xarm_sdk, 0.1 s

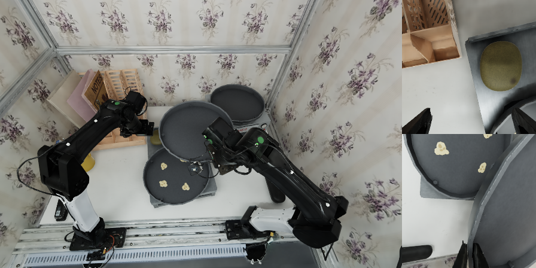R 177 -155 290, 45 18 -88, 80 36 48, 5. L 390 151 181, 34 -2 -94, -6 -100 0, 87. Camera -151 -71 844, 62 -6 -78, -7 -100 2
right.set_servo_cartesian([177.4, -155.0, 289.9, 151.3, 0.8, 113.5])
right.set_gripper_position(46)
left.set_servo_cartesian([389.8, 151.0, 181.3, 179.8, -19.8, -3.2])
left.set_gripper_position(840)

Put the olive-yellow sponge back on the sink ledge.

right.set_servo_cartesian([203.1, -172.7, 284.3, 151.8, 0.6, 113.4])
right.set_gripper_position(0)
left.set_servo_cartesian([389.9, 151.0, 181.4, 179.8, -19.8, -3.2])
left.set_gripper_position(848)
